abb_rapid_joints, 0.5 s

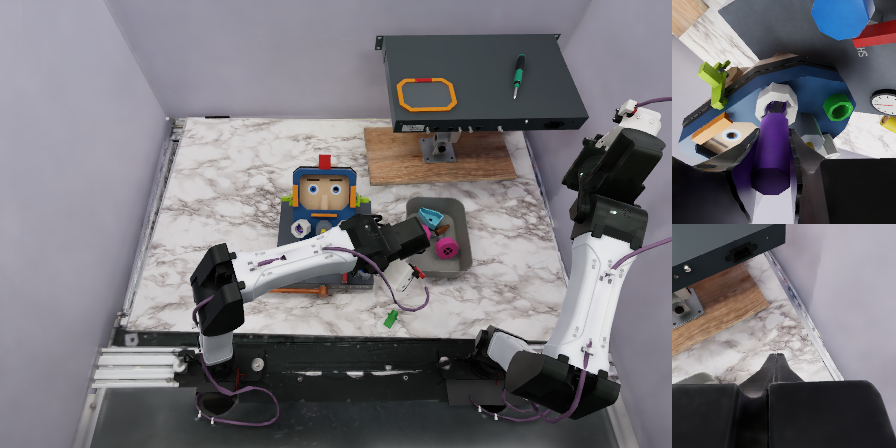R joints -24 63 80 -37 3 1, 303 -442 358, 84 -41 -36, -44 -90 0, 0. L joints -69 105 96 -65 -29 60, 241 -8 188, 54 -3 -84, -68 57 -46, 22. Camera -164 42 956, 49 -1 -87, -1 -100 1
T_ROB_R: MoveAbsJ [-23.8,63.4,79.5,-37.1,2.6,0.8], vmax, fine, tool0;
T_ROB_R: g_MoveTo 0.0;
T_ROB_L: MoveAbsJ [-69.0,105.1,95.7,-65.0,-28.6,60.3], vmax, fine, tool0;
T_ROB_L: g_MoveTo 21.8;

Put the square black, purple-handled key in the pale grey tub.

T_ROB_L: MoveAbsJ [-68.3,111.8,104.7,-78.7,-25.3,80.9], vmax, fine, tool0;
T_ROB_L: g_MoveTo 8.7;
